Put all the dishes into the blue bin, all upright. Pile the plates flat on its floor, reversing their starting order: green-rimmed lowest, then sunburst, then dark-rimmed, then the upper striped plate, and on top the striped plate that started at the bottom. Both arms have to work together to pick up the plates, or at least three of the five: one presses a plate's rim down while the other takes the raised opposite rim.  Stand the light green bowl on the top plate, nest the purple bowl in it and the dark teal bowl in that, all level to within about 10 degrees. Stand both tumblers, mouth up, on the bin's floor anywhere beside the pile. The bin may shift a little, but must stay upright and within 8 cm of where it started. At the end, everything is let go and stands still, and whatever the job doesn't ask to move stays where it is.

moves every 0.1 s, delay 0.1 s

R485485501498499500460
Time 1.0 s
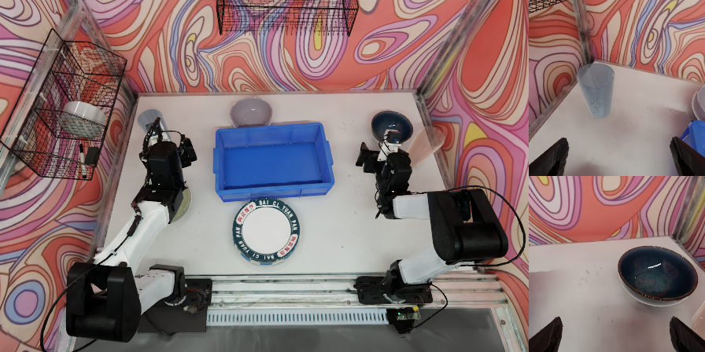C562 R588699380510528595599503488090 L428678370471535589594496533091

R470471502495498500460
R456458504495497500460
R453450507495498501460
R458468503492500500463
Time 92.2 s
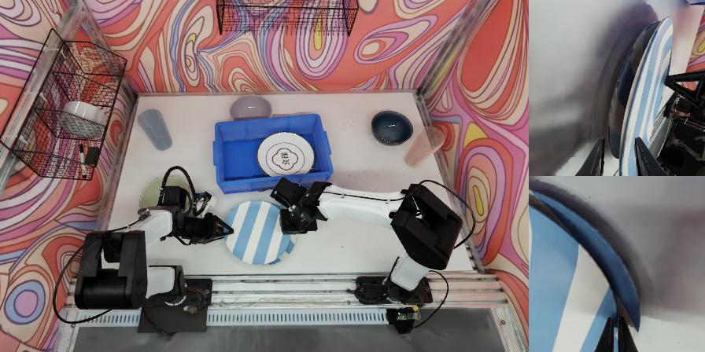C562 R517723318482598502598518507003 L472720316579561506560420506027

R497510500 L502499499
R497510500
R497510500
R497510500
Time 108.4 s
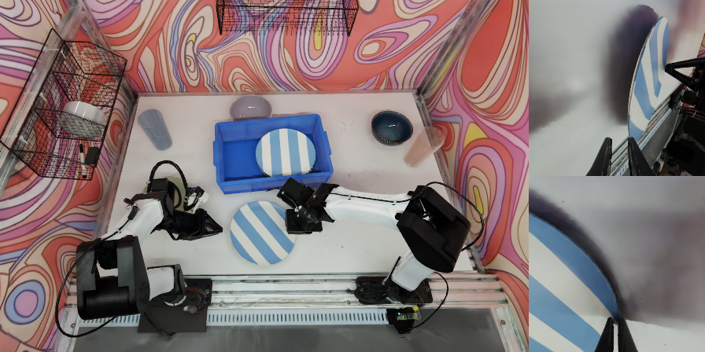C562 R521724319481598504598519504003 L465713315574567502567426503016

R505512496
R505512496 L499500502
R505512496 L500500502
R505512496 L500500502
R505512496 L500500502
R505512496 L499500503
R505512496 L499500503
R505512496 L499500503
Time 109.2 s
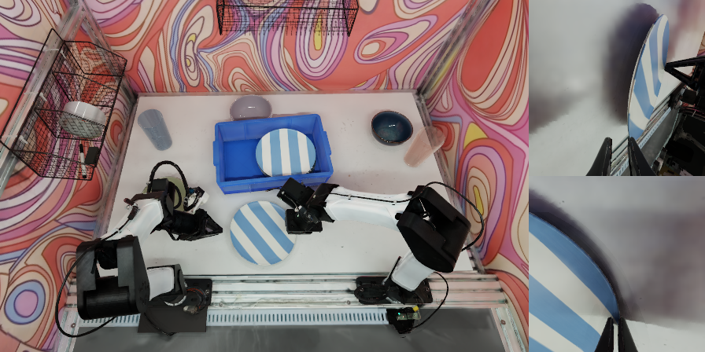C562 R521724319481598504598519504003 L465713315574567501567426503016

R505512496 L500500502
R505512496 L500499502
R505512496 L500499502
R505512496 L507501503501499495512
R505512496 L516502503501499489512
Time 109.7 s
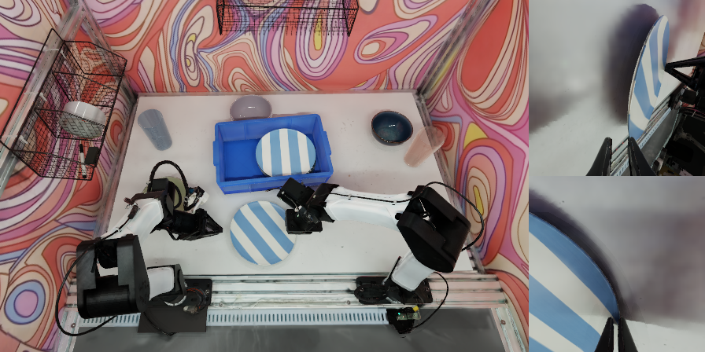C562 R521724319481598504598519504003 L465713315574567502567426503018

R505512496 L521507502501499489507
R505512496 L523511497499500492500
R505512496 L520511498499500495500
R505512496 L516509500499499497500
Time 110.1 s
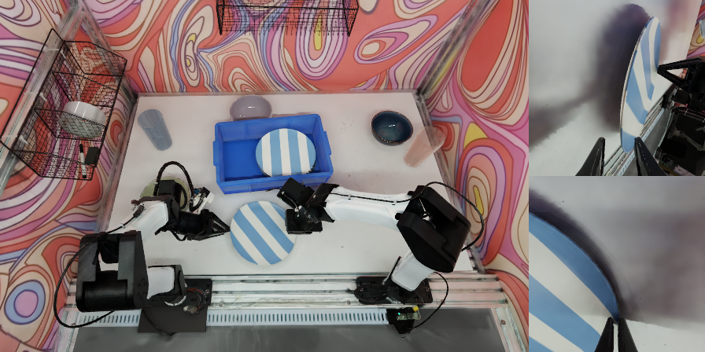C562 R521724319481598504598519504003 L470715316579561501561421502027

R505512496 L510507501499498498500
R505512496 L509507498
R505512496 L508507497
R505512496 L510508496
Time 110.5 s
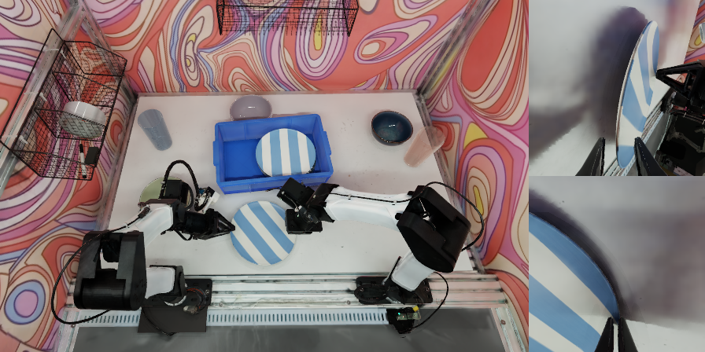C562 R521724319481598504598519504003 L473716317580560503560420502027

R505512496 L509508496
R505512496 L509509497
R505512496 L506508496
R505512496 L504507496
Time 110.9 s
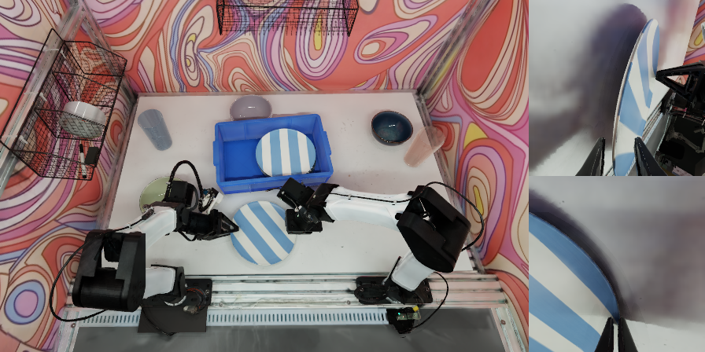C562 R521724319481598504598519504003 L476717317580560502560420502027

R505512496 L502506496
R505512496 L501505495
R505512496 L501505494
R505512496 L501506494
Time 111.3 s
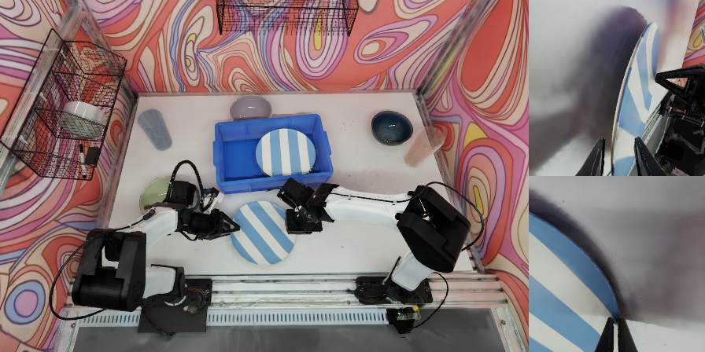C562 R521724319481598504598519504003 L477717317580559503559419503027

R505512496 L501505495
R505512496 L500503498
R505512496
R505512496
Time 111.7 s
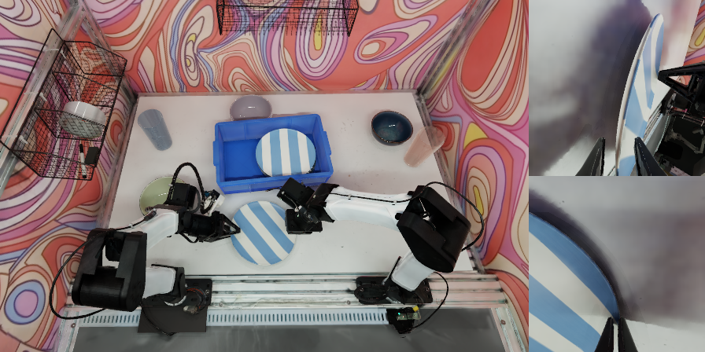C562 R521724319481598504598519504003 L477719316580559502559420504027

R505512496
R505512496
R505512496
R505512496
R505512496 L500500500500500500472
R505512496 L500500499500500500472
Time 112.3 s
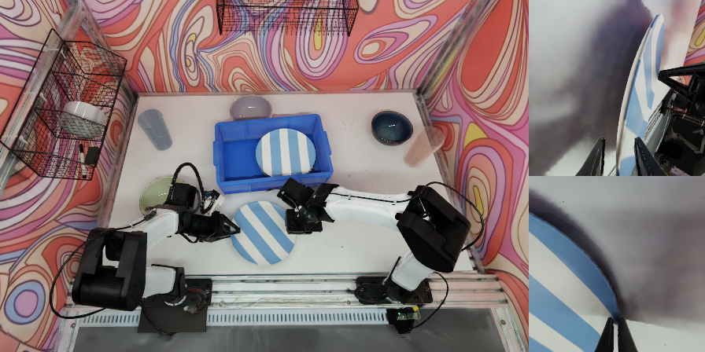C562 R521724319481598504598519504003 L477719316580559502559420504019

R505512496 L500500500500500500489
R505512496 L499501500500500501495
R505512496 L499501500500500501495
R505512496 L499501500500500501495
R513502494 L497488500
R521491493 L495474499
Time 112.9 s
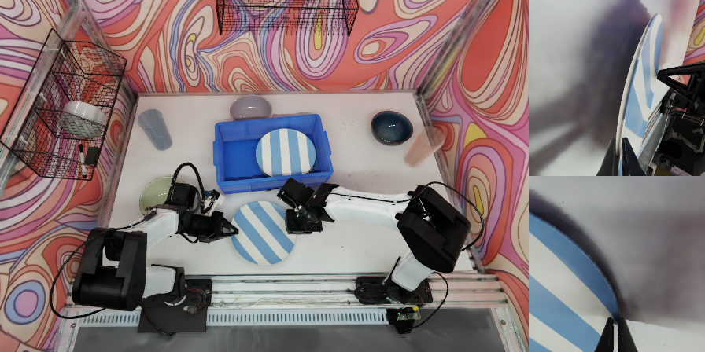C562 R521724319481598504598519504003 L477718316581559502559419503005

R530487491 L495460499500499498495
R535482490 L496451499500499496496
R530482492 L499455499500499494497
R529482491 L504449499500500491497
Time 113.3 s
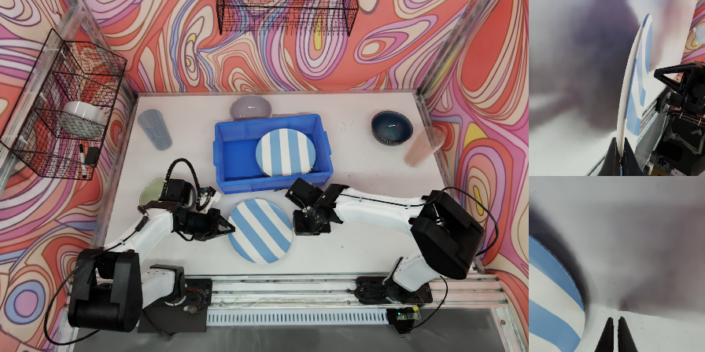C562 R527722317482598503598518503003 L475711315580561503560420505004

R529485489 L506447499501500488497
R528487489 L507447500502500487497
R526487489 L508448501503500486497
R523488490 L510451500503501485497
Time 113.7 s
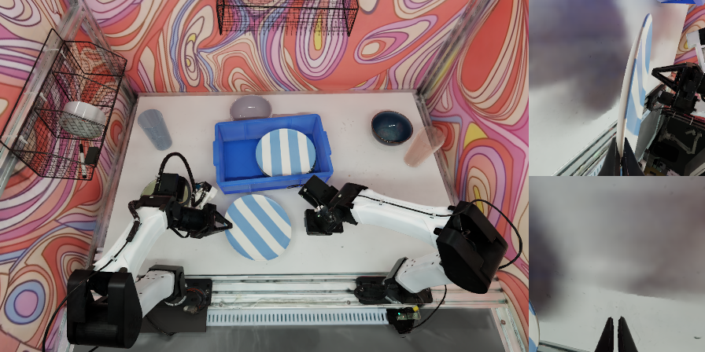C562 R534717316482598504598518503003 L474702315580560504560420507004

R521490490 L510453501503501484497
R518491490 L510455501503501484497
R514494491 L510459502504501485497
R512495491 L510464502504501486497
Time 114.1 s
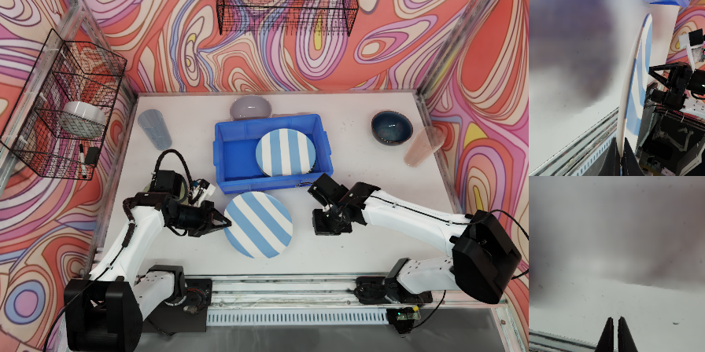C562 R539715315482598504598517503003 L474696314581558504558419508004

R512495491 L510468503505501487497
R513494491 L509470504505501487497
R513493492 L509470504505502488497
R513493492 L509470504505502488497
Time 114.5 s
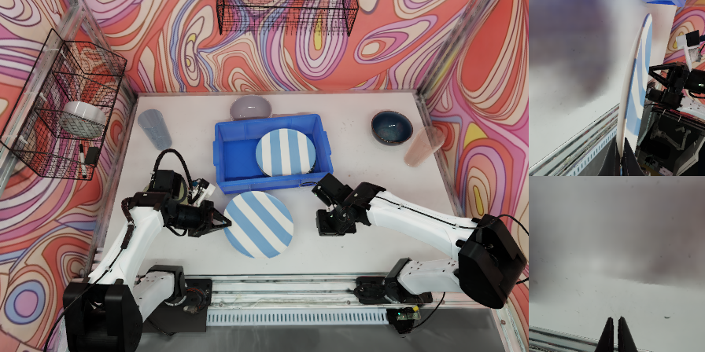C562 R542714314483598504598517504003 L474695314582557504557418509004

R511495492 L509472504505502488497
R508496492 L508479501504502489497
R506497493 L506486499502502492497
R505498493 L505491499501501494497
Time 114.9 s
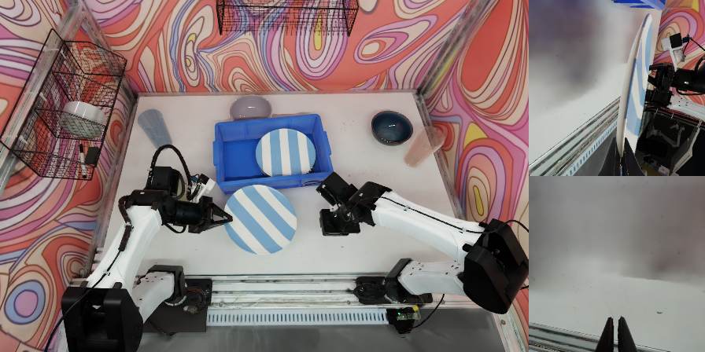C562 R544713314483598504598517504003 L476690315586552506551414506004

R504497494 L503495499500501496497
R504497494 L502497500
R503498495
R502499496
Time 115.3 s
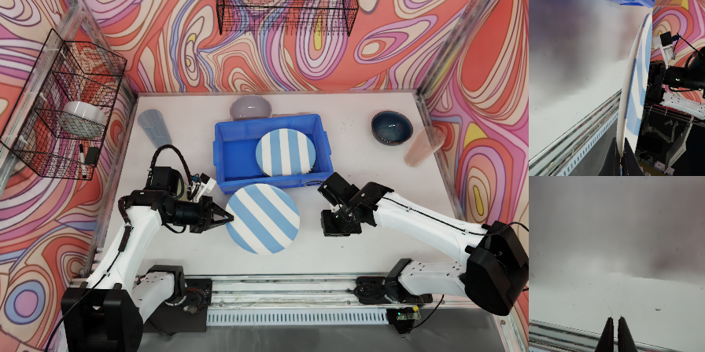C562 R544712313482598503598518504003 L477688315588547505547412505004

R501500498
hold
hold
hold
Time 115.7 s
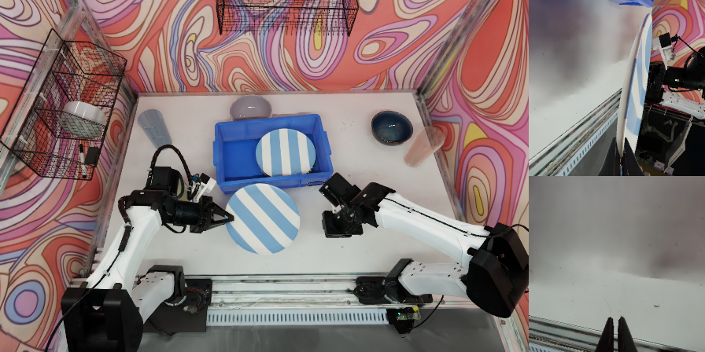C562 R545712312482598502598518505003 L477688315588547505547412505004

hold
hold
hold
R504489510501501499539 L502500510501498500497
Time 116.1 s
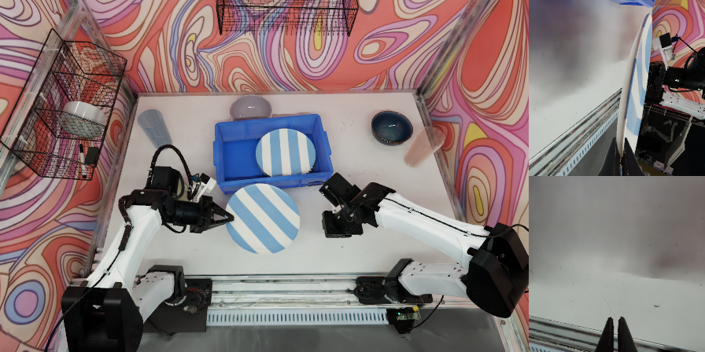C562 R545712312482598502598518505003 L477688315588547505547412505004

R509478519502502498539 L504500519501496500497
R511467527504502498522 L506500527501494500497
R507473522504500498500 L505500522501495500497
R510476521503499496500 L505500525501494500497
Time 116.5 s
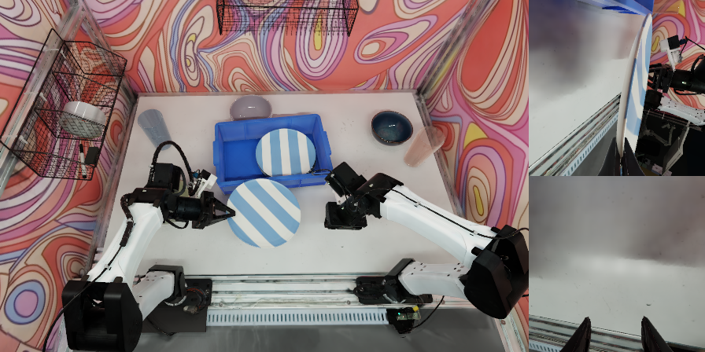C562 R547706318481598505598519501041 L478688319588546507546411507004

R514477522502499494500 L505500528501493501497
R516471529503500494500 L506500533501493501497
R512478522503500495500 L504500526502494502497
R513483522503499495500 L505500534503492502497
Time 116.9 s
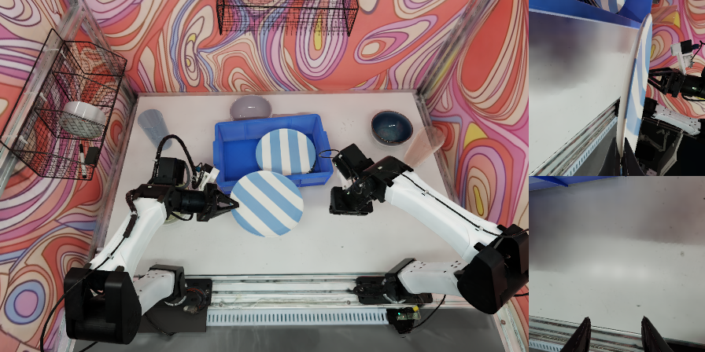C562 R550698325484598508599516500041 L480688325589545510544411510004

R516486524502500494500 L506500540504490502497
R519484535504501494500 L508501549504488502497
R519483540505501494500 L508500555505486503497
R519487540506500494500 L508498558506485503497
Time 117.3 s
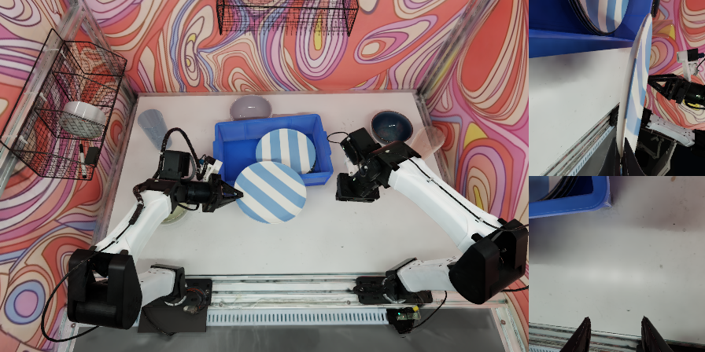C562 R555693333487599511599513498041 L483688334589543513541410515004

R519489540505500493500 L508496561507485502497
R519492541505500493500 L508495562507484502497
R520492543506500493500 L507494562508484502497
R520494543506500494500 L507493562509484502497
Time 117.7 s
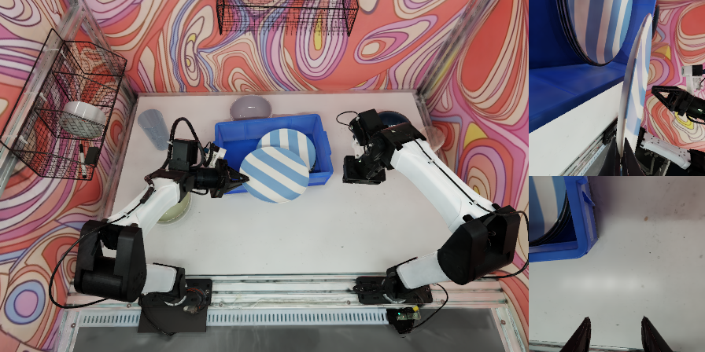C562 R561690345492599515600509497041 L486690347588544520540411521004

R520494544507501494500 L507493562509483502497
R519495546507501494500 L507492562509485502497
R519496547508501494500 L506491560510487502497
R519497549508501494500 L506494556510490502497
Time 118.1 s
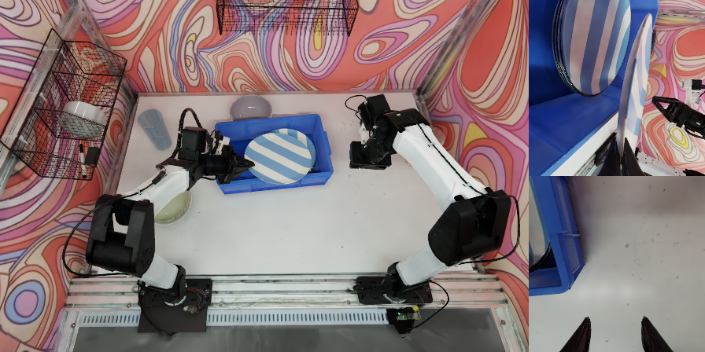C562 R567690356496598518600505495041 L490691360586544526538411525004

R519497549509501494500 L506498550511492502497
R519497550509501494500 L508507537510494503497
R519497550509502494500 L509514527510495503497
R520497550509502494500 L509519521510496503497
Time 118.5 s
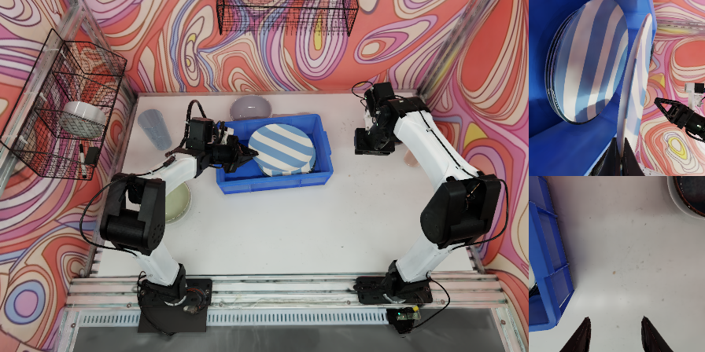C562 R573690368501597523600501493041 L493695370586544527537411526004

R520498550509502494500 L509520520511496503497
R521500550509502494500 L506524517511494503497
R521500550509502494500 L503528514510492503497
R521502550509502494500 L500528511510490503497
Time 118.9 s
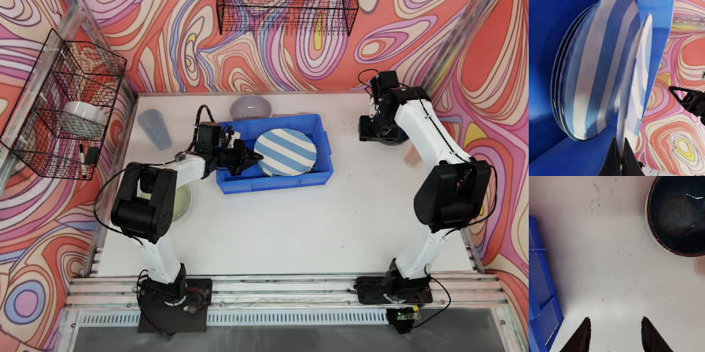C562 R579691381505596528600498490041 L496702371586543526537410524004

R521503550509502493500 L498532509509489504497
R520506550509503493500 L497529507506490506497
R519507547508503494500 L497527505504491508497
R514505537507502495500 L497520504503492507497
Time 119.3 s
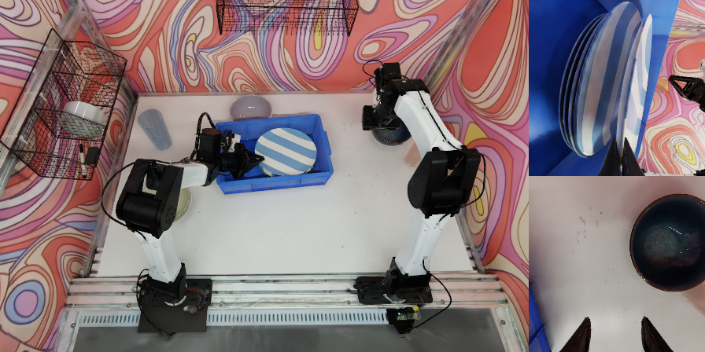C562 R585693393510594532599494488041 L497708372586541531535409523004

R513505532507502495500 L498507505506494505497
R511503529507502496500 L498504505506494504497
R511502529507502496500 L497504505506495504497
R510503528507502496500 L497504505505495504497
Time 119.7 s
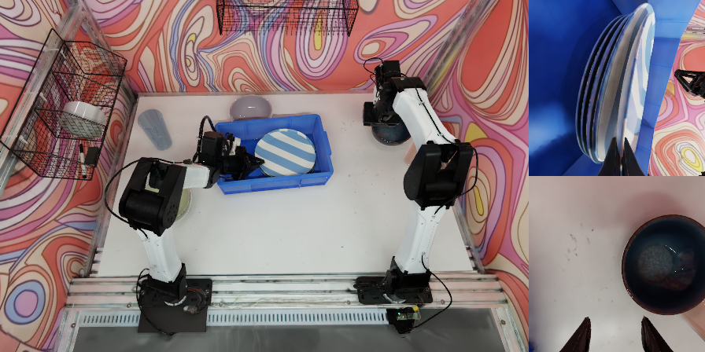C562 R588696400512593534599492487041 L497710372585542533536410522004

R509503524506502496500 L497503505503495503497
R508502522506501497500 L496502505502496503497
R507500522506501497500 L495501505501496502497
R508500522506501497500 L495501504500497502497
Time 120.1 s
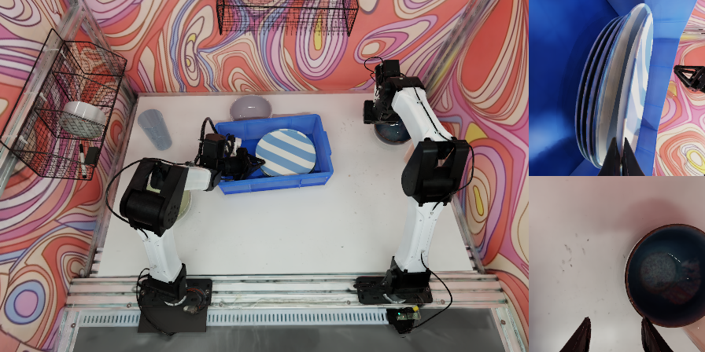C562 R590698403514592535599490486041 L497711372584542535538409519004

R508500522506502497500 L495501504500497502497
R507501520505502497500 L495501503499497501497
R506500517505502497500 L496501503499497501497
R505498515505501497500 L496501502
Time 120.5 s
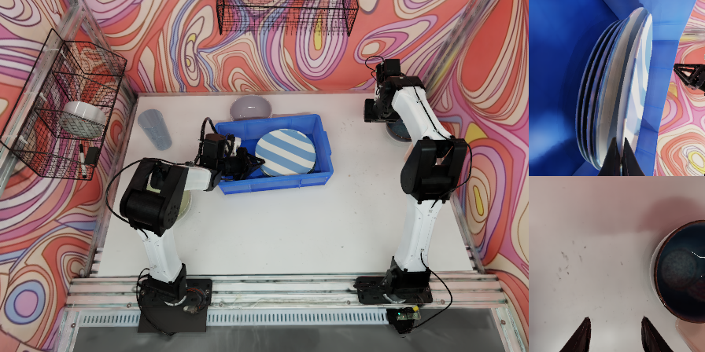C562 R591699406515592537598490486041 L497711373583542536538409519004

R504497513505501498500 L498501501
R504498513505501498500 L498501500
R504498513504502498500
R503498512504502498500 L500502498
